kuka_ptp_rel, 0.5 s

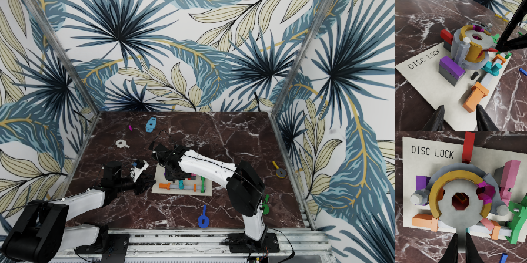R joints 55 110 90 -60 12 49, 254 7 104, 24 3 -97, 9 -100 -1, 10. L joints -11 74 17 16 44 13, 250 134 70, 38 -79 -48, -78 -55 28, 38. Camera -113 -65 890, 62 -1 -79, -1 -100 1

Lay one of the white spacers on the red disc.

R: PTP_REL {A1 2.04, A2 -2.47, A3 -7.21, A4 7.48, A5 3.75, A6 1.24}
R: GRIP(0.0)
L: GRIP(38.3)
